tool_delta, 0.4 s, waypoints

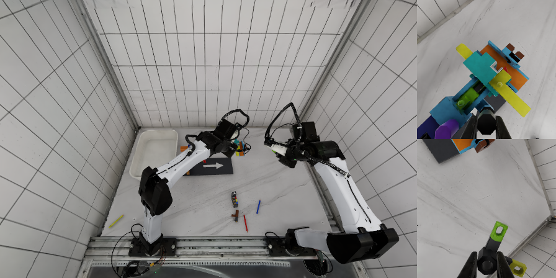R 315 611 431, -12 84 53, 48 -42 77, 18. L 105 653 505, 39 76 51, 75 6 -66, 14. Camera 893, 0 76 65, 100 0 0

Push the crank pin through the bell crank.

R500500500500500500482 L505500490500499500486
